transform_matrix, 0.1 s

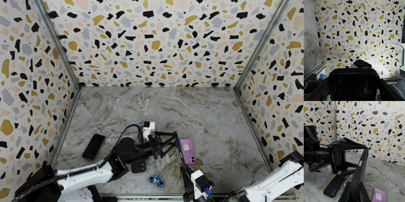R 63 -61 294, 90 43 2, 43 -90 9, 13. L 180 -28 279, 31 -95 9, -4 8 100, 74. Camera -138 62 889, 65 -1 -76, 0 -100 1
right matrix: -0.055 0.430 0.901 0.063 0.076 -0.898 0.433 -0.061 0.996 0.092 0.016 0.294; gripper: 0.013
left matrix: 0.949 -0.043 0.313 0.180 0.316 0.082 -0.945 -0.028 0.015 0.996 0.091 0.279; gripper: 0.074

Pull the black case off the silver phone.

right matrix: -0.039 0.464 0.885 0.060 0.072 -0.882 0.466 -0.056 0.997 0.082 0.001 0.289; gripper: 0.000
left matrix: 0.925 -0.048 0.377 0.183 0.380 0.089 -0.921 -0.019 0.011 0.995 0.101 0.276; gripper: 0.060
